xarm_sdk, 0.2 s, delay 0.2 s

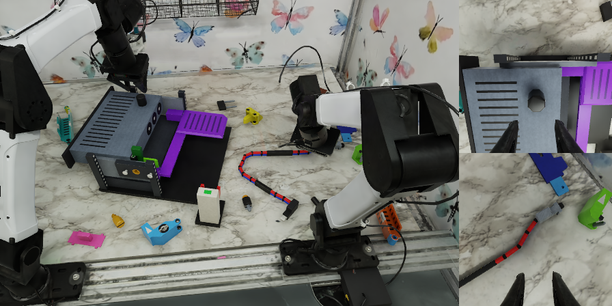R 272 -349 77, 42 -35 -84, -59 -81 5, 32. L 423 107 190, 25 -7 -97, -26 -96 0, 41. Camera -307 -70 685, 69 -6 -72, -10 -100 -1
right.set_servo_cartesian([271.7, -349.2, 77.1, 176.8, -33.0, -34.3])
right.set_gripper_position(285)
left.set_servo_cartesian([423.2, 106.5, 189.8, 179.9, -15.1, -15.2])
left.set_gripper_position(365)

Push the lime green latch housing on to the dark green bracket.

right.set_servo_cartesian([295.6, -423.3, 94.8, 180.4, -42.7, -58.3])
right.set_gripper_position(291)
left.set_servo_cartesian([423.2, 106.6, 189.8, 179.9, -15.1, -15.2])
left.set_gripper_position(357)
